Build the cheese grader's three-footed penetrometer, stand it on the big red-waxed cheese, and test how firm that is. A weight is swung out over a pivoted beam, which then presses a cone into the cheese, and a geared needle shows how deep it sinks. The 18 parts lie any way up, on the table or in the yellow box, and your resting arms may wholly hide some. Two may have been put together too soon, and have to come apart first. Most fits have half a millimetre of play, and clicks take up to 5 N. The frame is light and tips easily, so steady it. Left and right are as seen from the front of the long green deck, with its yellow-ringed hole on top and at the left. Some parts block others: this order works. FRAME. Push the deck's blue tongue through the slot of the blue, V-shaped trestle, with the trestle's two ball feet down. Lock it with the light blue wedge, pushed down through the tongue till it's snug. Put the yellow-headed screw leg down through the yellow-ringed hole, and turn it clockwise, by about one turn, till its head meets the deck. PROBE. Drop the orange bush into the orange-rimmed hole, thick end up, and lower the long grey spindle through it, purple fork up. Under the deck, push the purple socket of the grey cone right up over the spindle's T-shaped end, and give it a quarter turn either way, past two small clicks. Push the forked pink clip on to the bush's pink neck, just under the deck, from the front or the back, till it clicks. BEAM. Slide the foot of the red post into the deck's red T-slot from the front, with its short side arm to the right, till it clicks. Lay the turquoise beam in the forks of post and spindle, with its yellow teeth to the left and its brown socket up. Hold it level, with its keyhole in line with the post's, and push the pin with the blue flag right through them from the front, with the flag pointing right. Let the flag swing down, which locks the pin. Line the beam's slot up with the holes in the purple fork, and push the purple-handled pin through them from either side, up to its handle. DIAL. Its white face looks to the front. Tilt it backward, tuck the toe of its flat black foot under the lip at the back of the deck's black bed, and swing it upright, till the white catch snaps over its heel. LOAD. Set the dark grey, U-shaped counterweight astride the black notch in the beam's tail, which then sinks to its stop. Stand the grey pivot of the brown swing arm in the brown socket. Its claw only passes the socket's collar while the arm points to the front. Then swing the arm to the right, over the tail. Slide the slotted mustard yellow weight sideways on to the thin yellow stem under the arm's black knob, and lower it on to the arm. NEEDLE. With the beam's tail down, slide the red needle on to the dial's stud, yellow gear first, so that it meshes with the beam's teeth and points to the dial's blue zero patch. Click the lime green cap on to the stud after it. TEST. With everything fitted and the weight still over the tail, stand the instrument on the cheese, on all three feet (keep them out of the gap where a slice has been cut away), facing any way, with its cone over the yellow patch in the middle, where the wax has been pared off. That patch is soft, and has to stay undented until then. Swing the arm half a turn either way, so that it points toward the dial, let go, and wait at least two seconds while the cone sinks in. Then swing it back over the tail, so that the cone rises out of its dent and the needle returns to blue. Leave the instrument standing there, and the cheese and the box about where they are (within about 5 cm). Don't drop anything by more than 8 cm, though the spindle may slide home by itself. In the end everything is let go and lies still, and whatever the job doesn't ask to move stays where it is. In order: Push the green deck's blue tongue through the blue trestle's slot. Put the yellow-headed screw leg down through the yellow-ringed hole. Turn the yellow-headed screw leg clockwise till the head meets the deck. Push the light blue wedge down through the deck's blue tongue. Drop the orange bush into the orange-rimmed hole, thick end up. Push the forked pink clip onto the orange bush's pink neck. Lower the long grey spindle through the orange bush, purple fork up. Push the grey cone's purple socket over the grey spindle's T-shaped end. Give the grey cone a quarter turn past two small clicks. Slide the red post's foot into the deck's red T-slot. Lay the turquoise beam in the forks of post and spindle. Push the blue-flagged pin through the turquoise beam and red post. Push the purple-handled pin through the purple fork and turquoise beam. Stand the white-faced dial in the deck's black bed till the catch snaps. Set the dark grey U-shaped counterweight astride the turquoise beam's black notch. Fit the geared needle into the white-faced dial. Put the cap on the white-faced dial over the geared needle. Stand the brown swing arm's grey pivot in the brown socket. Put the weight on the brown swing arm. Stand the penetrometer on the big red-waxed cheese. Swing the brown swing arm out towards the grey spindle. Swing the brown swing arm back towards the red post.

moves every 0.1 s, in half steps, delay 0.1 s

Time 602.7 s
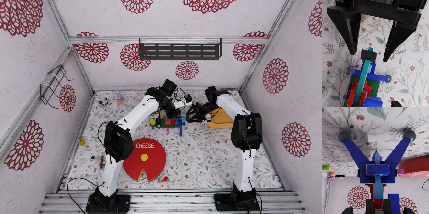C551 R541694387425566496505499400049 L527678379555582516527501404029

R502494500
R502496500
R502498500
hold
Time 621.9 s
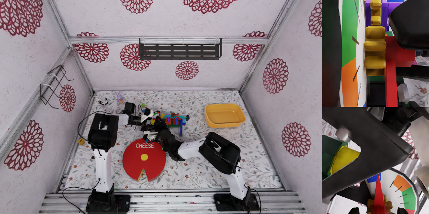C551 R499690383475511596463407501037 L496706385596527504504501400060

L499502506
L499502506
L499502506
L499502506
L497502505
L497502505
L497502503
L497502503
L497502503
L497502503
L497502503
hold
R502500490
R505498481
R506498473
R509488471
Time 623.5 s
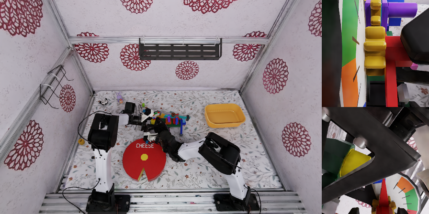C551 R499692381475512596461408502037 L496706385596527504504501400060

R511476472
R515474473503502507500
R512472482503502507500
R510466484504502509500
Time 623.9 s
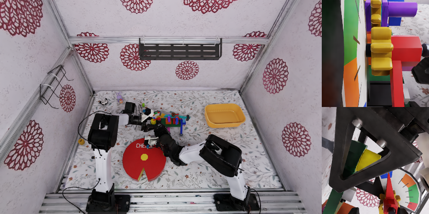C551 R500694376474514596459409502037 L496706385596527504504501400060

R509468486504504509500
R510472484504504509500
R508472481504502509500
R510472482504502511500
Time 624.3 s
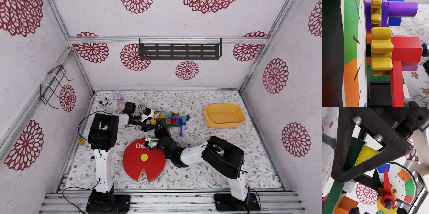C551 R500693374474514596459409502037 L496706385596527504504501400060

R510468484504502511500
R507466487503502513500
R506468493503504513500
R505472497504504511500
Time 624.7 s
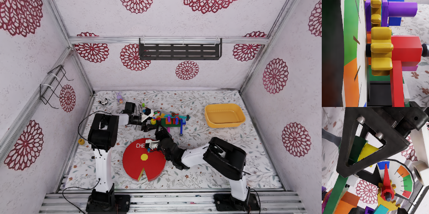C551 R501692371474514596459409502037 L496706385596527504504501400060

R506476499504504509500
R506478499504502509500
R504478501504502509500
R504478501502502509500
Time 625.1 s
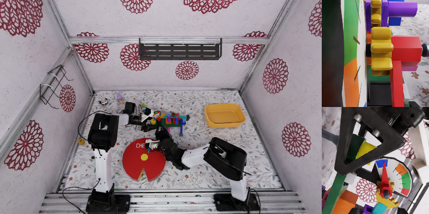C551 R501692371475513596459409502037 L496706385596527504504501400060

R502480500502502509500
R502486500503500507500
R500496500
hold
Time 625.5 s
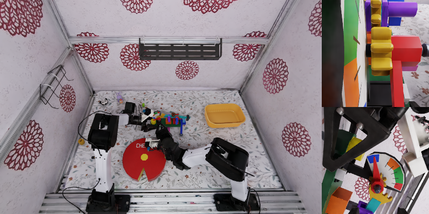C551 R502689371475511596463407501037 L496706385596527504504501400060

R500504500
R500506500
R500506500
R500506502
R500504502
R500504502
R498504501
R498504500
R498504500
R500504500
R500504500
R500504500
hold
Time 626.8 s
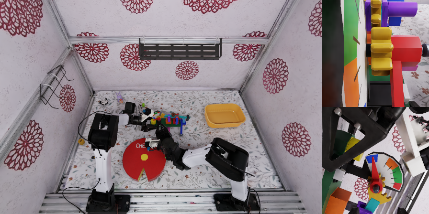C551 R502688371474510596464407500037 L496706385596527504504501400060

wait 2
L500500498500500500526
L500500498500500500526
L500500498500500500518
hold
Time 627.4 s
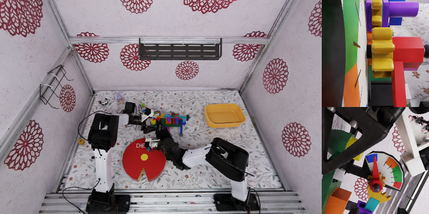C551 R502689371474510596464407500037 L496706386596528505504502400084

hold
hold
hold
hold
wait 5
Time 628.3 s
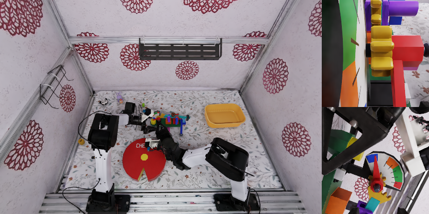C551 R502689371474510596464407500037 L496707385596528505504502400084

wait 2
L492496500
R500498500 L485494501
L472490498
L457482500
L448474502
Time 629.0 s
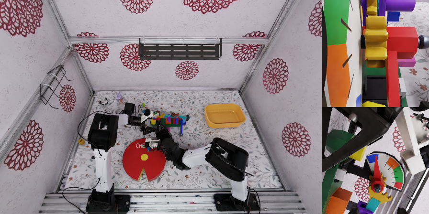C551 R502689371474511596463407500037 L495708384596529504505500400084

L448468502
L452468495
L453470491
L453472489
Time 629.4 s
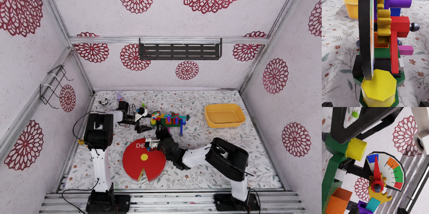C551 R502689371474511596463407500037 L486705386595530506506502400084

L451474489
R511484498492504519500 L467456490494500501500
R523468499484508535500 L483436494488498506500
R535466498476514558500 L493412513482492527500
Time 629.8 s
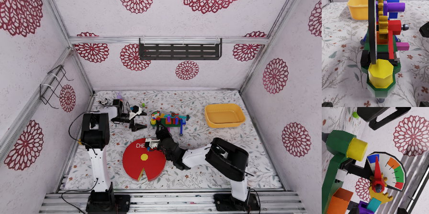C551 R502689371474512596465406502037 L479701386595530506506503400084

R546464496472518576500 L492388535477484548500
R555484501468524587500 L488394551475468564500
R562508500462528592500 L489418549469454571500
R564520500461530598500 L486466544468434568500
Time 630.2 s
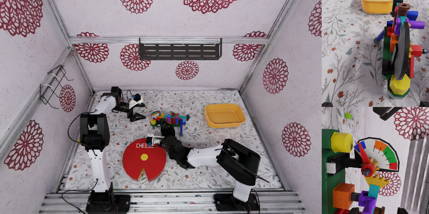C551 R507685370477516596498401516037 L478687394586549512514500401084

R564522498462534602500 L478496552471420563500
R562522498465536605500 L470510561484406552500
R560522498467538605500 L466508574498398543500
R558528497469540606500 L465506582514392530500
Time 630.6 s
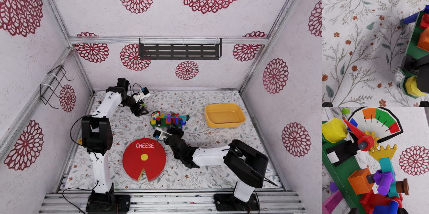C551 R516690370483525595544415530037 L478688400561575527546494412084

R558530497471542606500 L464500592526390520500
R556536499474544605500 L465502597539390509500
R556540499476546603500 L464498601548390499500
R552542498480544596500 L464502601556392488500
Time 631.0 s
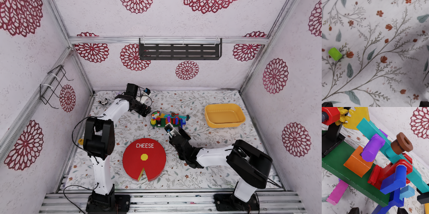C551 R525697370490532594582449527037 L475698407530581550581505442084

R546544498484542589500 L468500603564394480500
R537550498487536573500 L471516598566404474500
R529556500490532561500 L473542588562414473500
R518542502494522542500 L476556568551434477500
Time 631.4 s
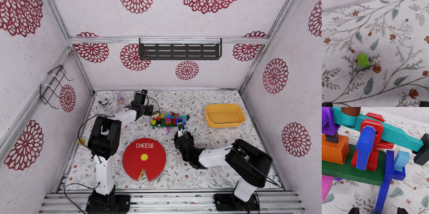C551 R532704369494538592598485512037 L473706417506567574598509485084

R510522502498514528500 L478548552541450481500
R503498505502508519500 L484506542536468486500
R501492506503506515500 L490474535531478491500
R503496505502504509500 L494462525524486495500
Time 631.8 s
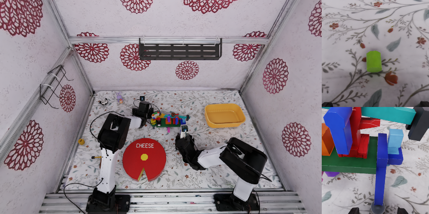C551 R533709369496539592600497506037 L470718421493557582600503506084

R503496505501504506500 L495470519517490498500
R503498503 L497478514513492499500
L497482512510492500500
L498486510508494500500
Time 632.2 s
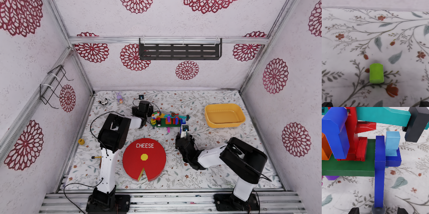C551 R533708369496539592600500504037 L470716423491552585600500510084

L501492506
L501496506
L499498504
L501500502
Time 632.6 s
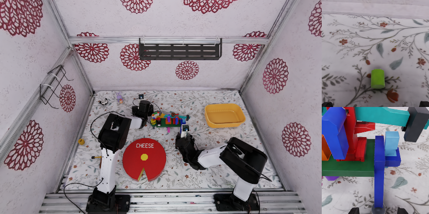C551 R533708369496539592600501504037 L470714424489550586599500512084

hold
hold
hold
hold
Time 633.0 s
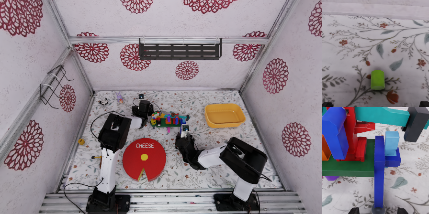C551 R533708369496539592600501504037 L470714424489549586599500512084

hold
hold
R501504515 L500514510498500501460
R500508529498502500500 L501524521496500501460
R498508528 L500524518496500501477
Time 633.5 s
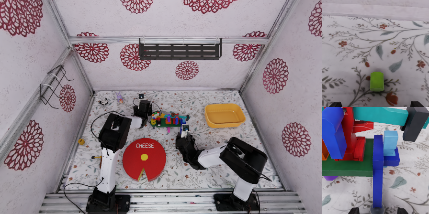C551 R534709370497539592600500503037 L470714426489549587599500512056

R489510528 L496524518
R488512524 L492520517
R489512522 L492514517
R489510522 L493514513
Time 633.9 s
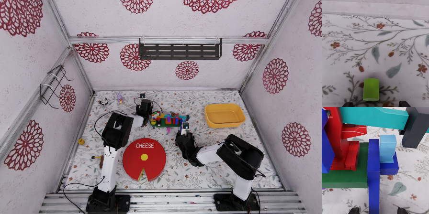C551 R534711374499540591600500501037 L471717429489549586599500512044

R487504522 L491516510
R486502524 L491516514
R487500520 L489514512
R487500520 L485516511
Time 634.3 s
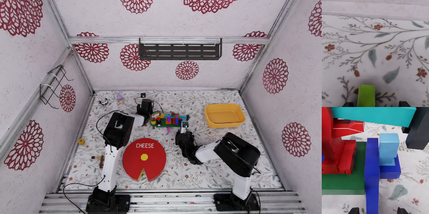C551 R535712377499541591600499502037 L472718431490549586599500512044

R485500519505496503500 L485514511
R485500519505498503500 L485514511
R489498514 L487512505
R488494509 L487510501
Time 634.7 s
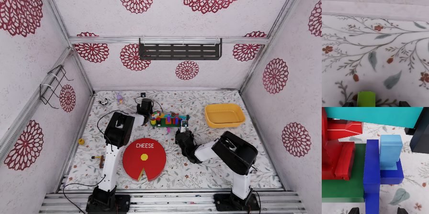C551 R534713378499541591600500502037 L472719433490549586599499512044

R490494508 L488508499
R490494508 L490506500
R490494508 L490506500
R490496506 L490506500
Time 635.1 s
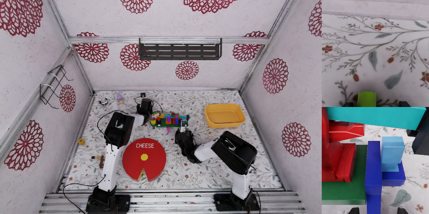C551 R534713379498540592600500502037 L471720433490550586599500512044

R493498504 L494504501
R496500501
hold
hold
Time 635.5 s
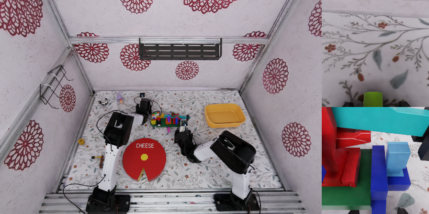C551 R533713380498539592600501502037 L470721433490551585599500512044

R500500500498498500463 L502500500500500500464
R500500500498498500463 L502500500500500500464
R500502500498500500484 L502500500500500500482
R500500498498500500489 L500502498500500500491
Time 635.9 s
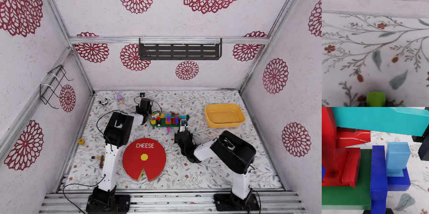C551 R533713380497539592600501503012 L470720433490551585599500512017

R500500498498500500489 L500500498500500500491
R500500500498500500489 L500500498500500500491
L500488498
L500476500
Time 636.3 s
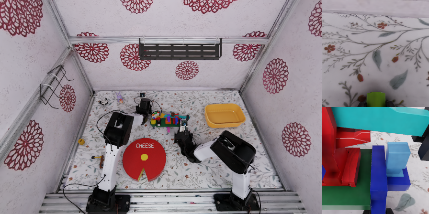C551 R533713380497539592600501503012 L470720433490551585599501512017

L500464498
L500454498
L495430470500500498490
L489406442503500497490
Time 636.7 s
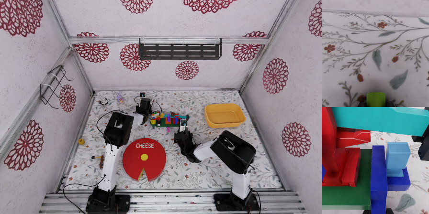C551 R533713380497539592600500503012 L470720433489552585599501512017

L483380414506500493490
L485362404511500488490
L491360395514500483490
L497372382513500478490
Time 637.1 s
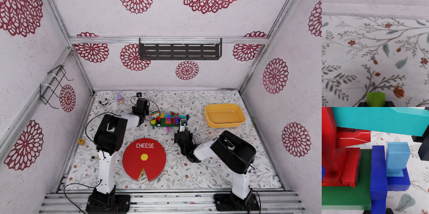C551 R533713380498539592600500503012 L466707420490553584599500512017

L509386371510502474490
L519394365509502471490
L528402363510502465490
L530410361509502463490
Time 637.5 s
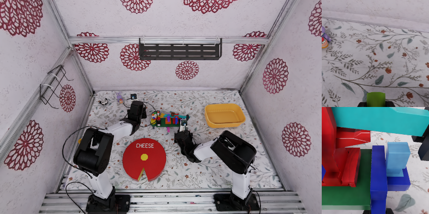C551 R533712380497540592600500503012 L467689401496549587599489510017

L537424357506502456490
L542434356503504453490
L554452354500504447490
L562468356497504442490
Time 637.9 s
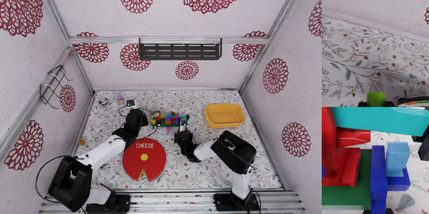C551 R533712380497540592600500503012 L475675379510543590595469505017

L580510385494502437490
L590542414491502434490
L578574475490496446490
L563578521496494456490
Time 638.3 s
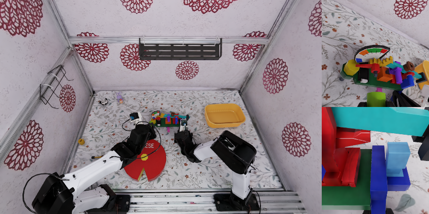C551 R533712380497540592600500503012 L490677361528541587583445499017

L546558552502492466490
L536540558509494469490
L522498556515496473490
L513476552515498479490
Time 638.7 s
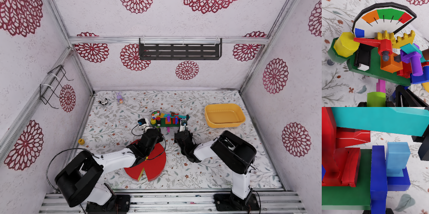C551 R533712380497540592600500503012 L498694366530544584578437505017

L506460536514498483490
L507454522512500484490
L508462510511500488490
L504470507508500492490
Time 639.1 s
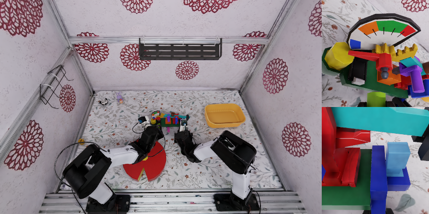C551 R533712380497540592600500503012 L499693371531540586575433504017

L503474507508500492490
L501474506506500491490
L501478504506500493490
L499482504505498495490
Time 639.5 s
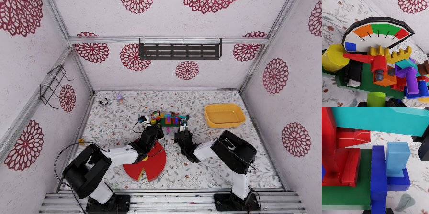C551 R533712380497540592600501503012 L499692372532539586573432503017

L500484500
L500486500
L500490500
L498494500
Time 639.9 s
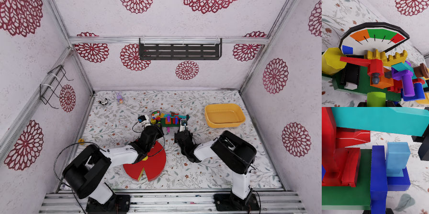C551 R533712380497540592600501503012 L499691372533537587572431502017

hold
hold
hold
hold
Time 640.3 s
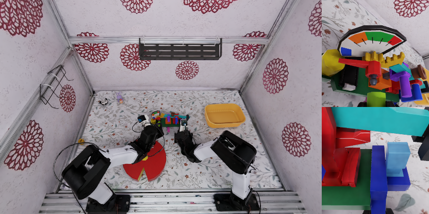C551 R533712380497540592600501503012 L499690372533536587572430502017

hold
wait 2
L499504504498502500490
L498506510496504499490
L500506510496504499490
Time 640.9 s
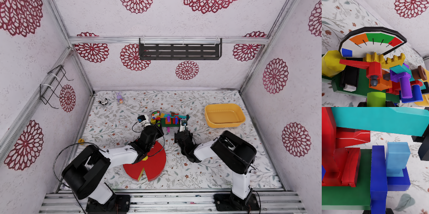C551 R533712380497540592600501503012 L499690372532536588572430502017

L500506510
L505508505496506501490
L506510501496506501490
L504512501496504501490
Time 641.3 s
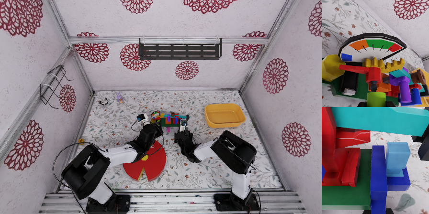C551 R533712380497540592600501503012 L498689373533535588571429502017

L504512501
L502512500
L502512500
L500514500
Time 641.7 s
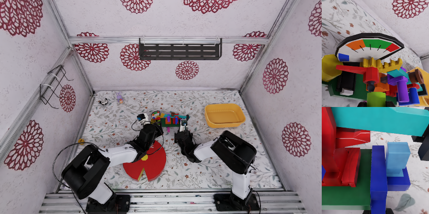C551 R533712380497540592600501503012 L499689374534535587570429501017

L500512500
L498508500
hold
hold
